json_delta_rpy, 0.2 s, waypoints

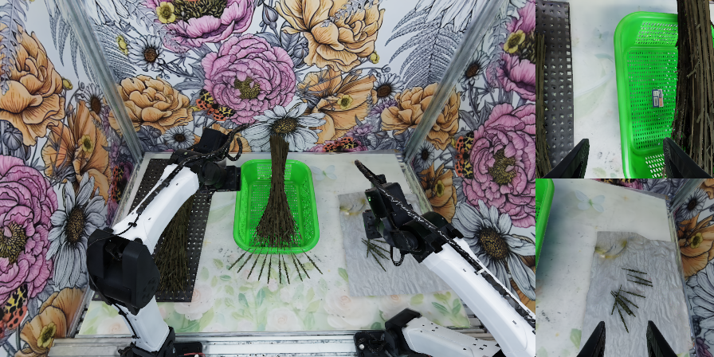R 262 -277 236, 66 -25 -71, -5 -96 29, 37. L 408 132 217, 47 -24 -85, -13 -97 20, 68. Camera -134 60 865, 65 -5 -76, -6 -100 2

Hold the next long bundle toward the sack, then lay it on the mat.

{"right": {"position": {"x": 0.1, "y": 0.0, "z": -0.2}, "rotation": {"roll": -0.1, "pitch": 0.1, "yaw": 0.0}, "grip": 0.40}, "left": {"position": {"x": 8.0, "y": -56.3, "z": 11.5}, "rotation": {"roll": 1.5, "pitch": -0.7, "yaw": 4.8}, "grip": 0.78}}
